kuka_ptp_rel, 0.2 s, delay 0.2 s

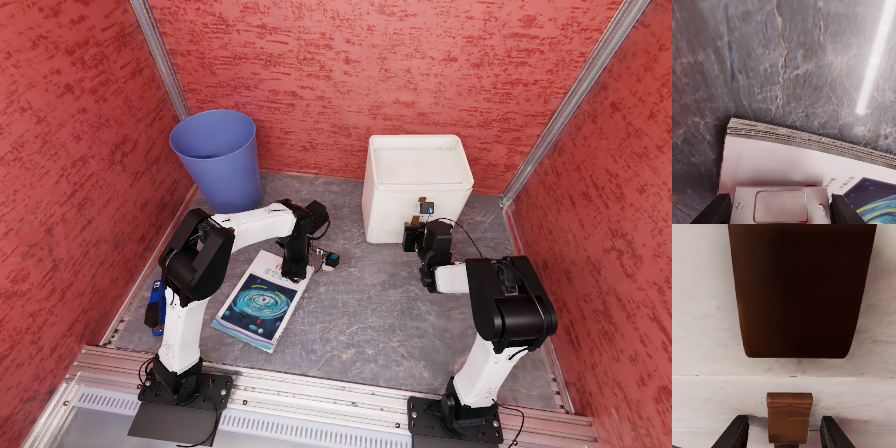R joints 10 105 43 41 1 2, 475 -227 110, 92 13 -36, 14 -99 1, 40. L joints -32 119 87 -60 -1 56, 323 103 42, -1 4 -100, -100 -3 1, 56. Camera -114 -32 821, 62 4 -78, 10 -99 2

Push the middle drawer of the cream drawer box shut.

R: PTP_REL {A1 0.04, A2 2.73, A3 -2.29, A4 4.98, A5 0.08, A6 0.05}
R: GRIP(40.1)
L: GRIP(15.4)
